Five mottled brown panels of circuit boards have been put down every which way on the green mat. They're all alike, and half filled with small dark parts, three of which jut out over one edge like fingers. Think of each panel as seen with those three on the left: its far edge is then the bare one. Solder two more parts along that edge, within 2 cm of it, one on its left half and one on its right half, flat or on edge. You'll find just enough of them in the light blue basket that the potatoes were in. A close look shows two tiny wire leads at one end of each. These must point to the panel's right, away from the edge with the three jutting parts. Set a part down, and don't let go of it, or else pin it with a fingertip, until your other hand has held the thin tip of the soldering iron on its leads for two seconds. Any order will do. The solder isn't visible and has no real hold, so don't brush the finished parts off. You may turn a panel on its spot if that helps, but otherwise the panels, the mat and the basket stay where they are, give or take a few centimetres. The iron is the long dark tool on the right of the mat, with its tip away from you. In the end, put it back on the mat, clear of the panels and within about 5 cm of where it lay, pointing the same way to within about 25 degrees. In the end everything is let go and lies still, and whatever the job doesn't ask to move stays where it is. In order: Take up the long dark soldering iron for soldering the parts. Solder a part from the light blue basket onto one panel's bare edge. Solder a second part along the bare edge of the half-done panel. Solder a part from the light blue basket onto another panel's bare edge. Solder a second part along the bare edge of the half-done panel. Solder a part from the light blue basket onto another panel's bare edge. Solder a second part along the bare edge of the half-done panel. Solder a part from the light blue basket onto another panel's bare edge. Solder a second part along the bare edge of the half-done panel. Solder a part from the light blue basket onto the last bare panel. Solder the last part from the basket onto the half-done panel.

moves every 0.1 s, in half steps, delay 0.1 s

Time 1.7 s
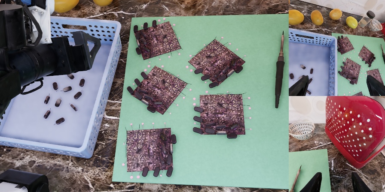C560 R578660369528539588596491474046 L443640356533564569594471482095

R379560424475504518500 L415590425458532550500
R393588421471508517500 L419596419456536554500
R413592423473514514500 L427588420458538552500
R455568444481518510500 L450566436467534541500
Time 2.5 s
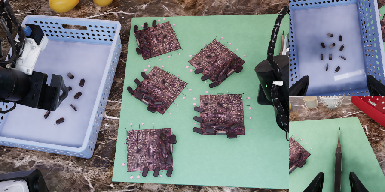C560 R550674353517557580598500479042 L424656344513589543595502468095

R502492504502508500500 L499512486492504503500
R500492504502506500500 L499510488494504503500
R500492504504506498500 L499510488494502501500
R502494502 L499508490494502501500
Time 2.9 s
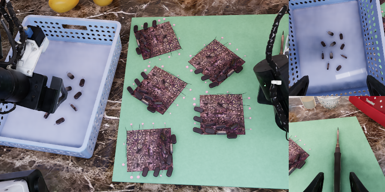C560 R550674353519557580597501476042 L423657343512590542594503467095

L499504492
L500502496
hold
hold
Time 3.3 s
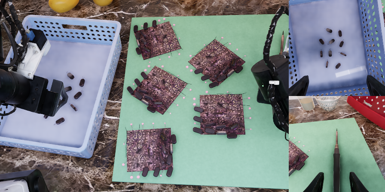C560 R550674353521556580597500475042 L423658342512591540594503466095

hold
hold
R499502508 L498500504500500500460
R501504514 L497500506500500500460
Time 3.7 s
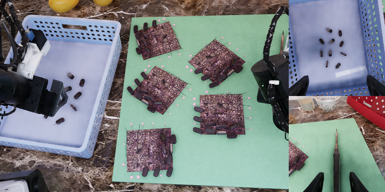C560 R550673353521556580597499475042 L423658342512591540594502466086

R502520518 L485522517498498500460
R502532520502496502500 L475542530496498502466
R500540518502496504500 L466572545496500502476
R497542512505496506500 L460592554498502504492
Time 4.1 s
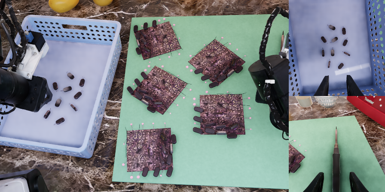C560 R551678355523557579597497474042 L420663343511593535595501468026

R497538506505494506500 L461584558502502504500
R498532502505496506500 L463568563506504503500
R498516504505496506500 L473534559512504505500
R496506504505496506500 L484516546512504503500
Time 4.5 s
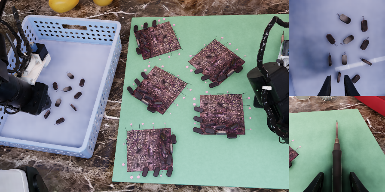C560 R550684356522557579597497474042 L414678348510596527595499469023

R498502502505496506500 L493496535514504503500
R502504500 L496494524510502501500
R504508496 L500494518506502499500
R504508496 L499496514
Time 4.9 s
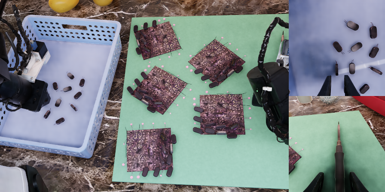C560 R550684357521555581597500475042 L413679351509595531595502468023

R502508496 L501496512
L501494512
L501492514
L501494512
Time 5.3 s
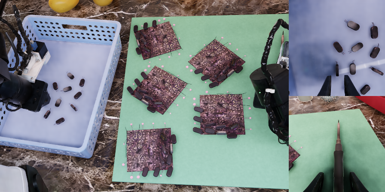C560 R550685356520556581597500476042 L413680351509595531595502468023

L501494510
L502498504
hold
hold
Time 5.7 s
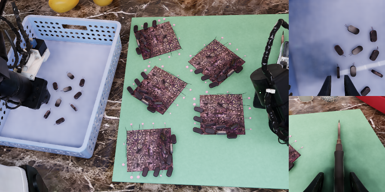C560 R550685356519556581597501476042 L413679353509594532594502467023

hold
R502500498498500500460 L500506498500496500500
R502500500498500500460 L502512498500494502500
R502500498498500500480 L502524496500492502500
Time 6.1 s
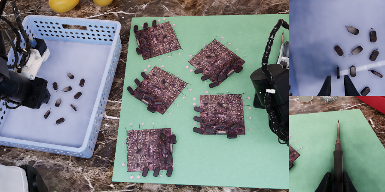C560 R550685356519556581597501476017 L413679353509594533594502467023

R500500498500500498486 L501534492498492500500
R500500498498500498486 L501536486496492500500
R502500498498500498486 L499528488496494500500
L499516492
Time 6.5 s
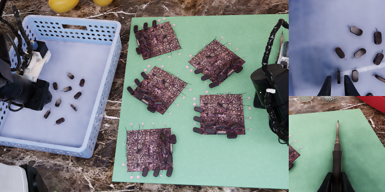C560 R550685356519556581597501476015 L413682353509594534595502469023

L499512492
R500498498 L499512488496496502500
R500494500 L499512486494496503500
R500484500 L501512486494496501500
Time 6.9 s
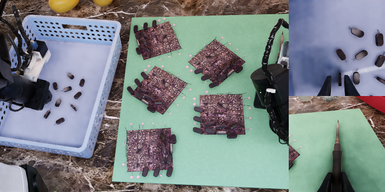C560 R550685356519556580597500476015 L413682354509593535595503469023

R500474502 L501512486494496501500
R496448504 L501510490
R495424510506500503490 L499506494
R493410509506500503490
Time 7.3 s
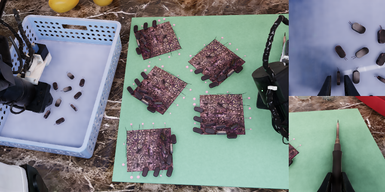C560 R551681354520558579597498476015 L413684352508594533596502471023

R494414503
R498444476490494501490
R504466455478490502490
R507488441466482503490
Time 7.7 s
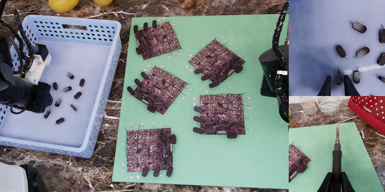C560 R551669354518558580597500477015 L413684352508594533596502471023

R505498439456478506490
R500508456462480505490
R497512468470484505490
R490510483482488504490
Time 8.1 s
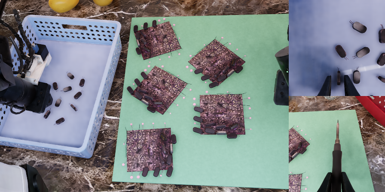C560 R553668345511572569599499485015 L413684352508594533596502471023

R488498497492492505490
R487486509503494506490
R487480517506498505490
R488478519508498505490
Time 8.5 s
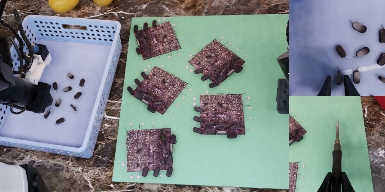C560 R554671341509578562599497489015 L413684352508594533596502471023

R488476519510498505490
R490480519508500505490
R491484515508500505490
R493488513506500503490
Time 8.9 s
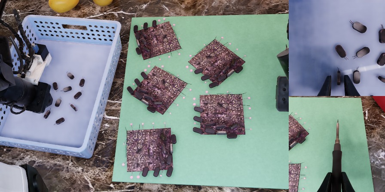C560 R553670342508577564599498490015 L413684352508594533596502471023

R497494508
R498496504
hold
hold
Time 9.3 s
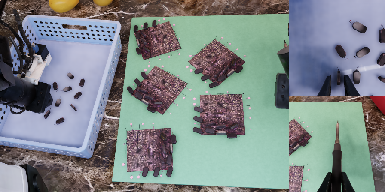C560 R552668343507575565599500490015 L413684352508594533596502471023

hold
hold
L500498500500500500483
L500498500500500500483
L500498500500500500494
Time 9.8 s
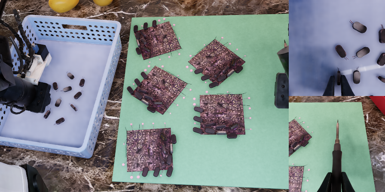C560 R552668344507575565599500490015 L413684352508594533596502471008

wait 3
L500490500
L500482500
L508444501500502500500
L517408507502504500500
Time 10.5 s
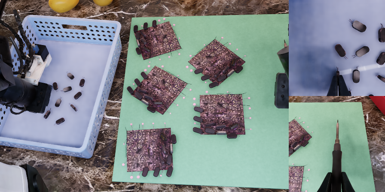C560 R552668344507575565599500490015 L413683351508595531596501471004

L556374523506512501500
L593366526504516502500
R498496502498494500490 L632404523496520500500
R496492502498490500490 L646440521492518501500
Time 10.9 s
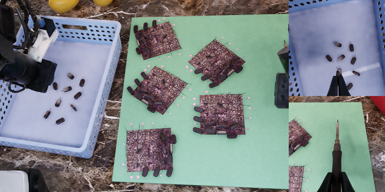C560 R552668344507575565599500490015 L424664357511593536592504460004

R487484507494472501490 L653478523490516501500
R477480510488456499490 L651496533492514501500
R465476517484434495490 L652496543498512500500
R451478518479418494490 L655490553504512500500
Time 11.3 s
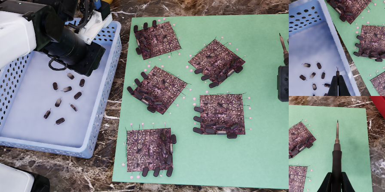C560 R551664347499575566600500501015 L452661360517595528583501444004

R438492521475404490490 L660484558506514499500
R427506520471394488490 L662486560508516499500
R427522516471398488490 L662496558508518499500
R430528508475404488490 L659510552506518499500
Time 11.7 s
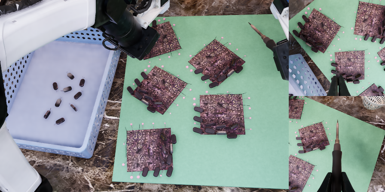C560 R545658355479581555592497539015 L480661368521594525574501433004

R441538495479424492490 L634542545504516500500
R451544486482440496490 L612570539502514500500
R464546479484460497490 L567584526502508500500
R470546478486472499490 L540582523504504498500
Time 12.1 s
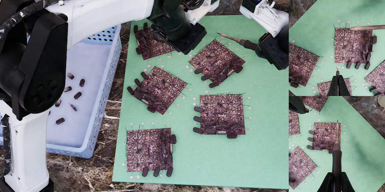C560 R538662359468585541573495568015 L502669373523595522566501425004

R478536480488484501490 L522548520508502495500
R480530482490488503490 L516528519510500495500
R480524482492490505490 L514514517508500495500
R483522483492492505490 L509510515506500497500
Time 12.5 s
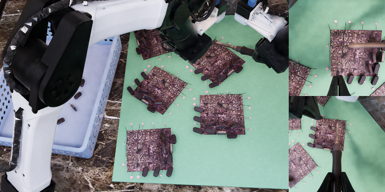C560 R537664359467587537569496572015 L505677374524595522566501424004

R482522481492492505490 L505510512
R484524479490494503490 L505512508
R484524479490494503490 L505510508
R484524479490494503490 L503510508
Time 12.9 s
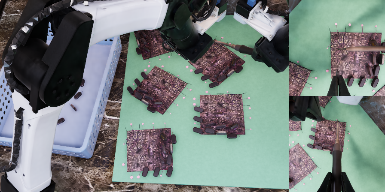C560 R537664359466586538568495573015 L505678375524594523566501425004

R488524481490494503490 L503508508
R495518484492496503490 L501504506
R497510490
R500502496
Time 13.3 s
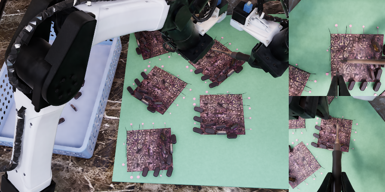C560 R535667357464587533567499575015 L506679375525594523566501425004

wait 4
L498502500
L498504500
R500502500 L496512502
R498502500 L496520502500498502500
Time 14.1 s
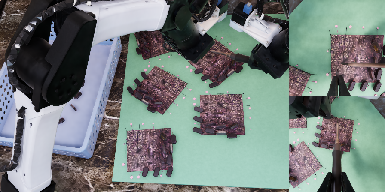C560 R535667357463587533566499575015 L506679376525594524565502424004

R496504498 L496526500
R494506499 L494526499
R494506499 L496520498
R492506499 L498514498
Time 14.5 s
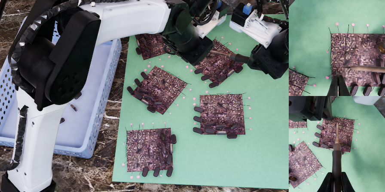C560 R535667357463587533566500575015 L506682376524594524565503424004

R494506501 L498510500
R496506500 L496512498
R498504500 L496510496
R498504500 L496508496
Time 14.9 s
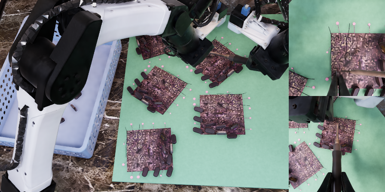C560 R534668356463587533565499576015 L506683376524594524565503424004

R498504500 L498506498
L498504498
L498504498
L498504498
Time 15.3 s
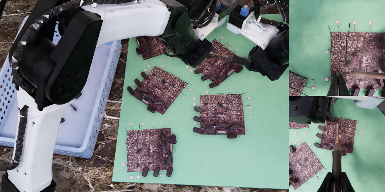C560 R534668356463587533566500575015 L505683376524594524565503424004

L498504498
L498504498
L498504498
L498504498
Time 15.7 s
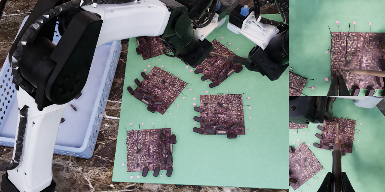C560 R534668356463587533566499575015 L505683376524594524565503424004

L498504498
L498504498
L498504498
R498502500
R498506500 L498502498
R494510501
R494514499
R494510501
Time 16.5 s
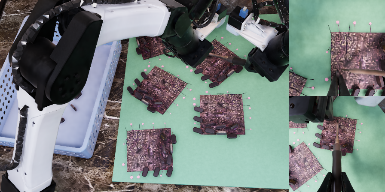C560 R533670356464587532566499575015 L505683376524594524566503425004

R496506502
R498500504
R498498504
hold
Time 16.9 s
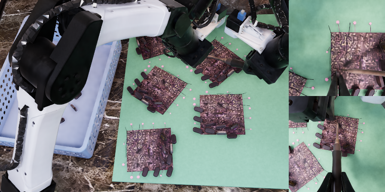C560 R533671356464587532566499575015 L505683376524594524566503425004

hold
hold
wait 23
R502492498 L502492502502502500508
R506484497 L504484504502502498508
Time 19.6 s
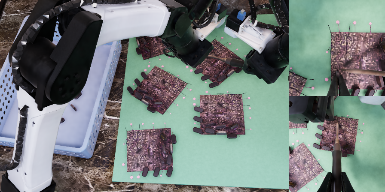C560 R533671356464587533566499575015 L505683376524594524566503425005

R515468489502498500490 L509474507504500496512
R526454480504498502490 L511464511507500493507
R532448475 L513448515511500491507
R534454471 L515434517513500489500
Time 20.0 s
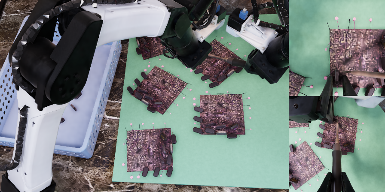C560 R534667355463587534566498575015 L505684375524594523566502425018

R525476470 L516416519517500486500
R518492470494496501490 L518398523521500482500
R510498477494496501490 L500372522522494480500
R506498481 L482352520522488480500
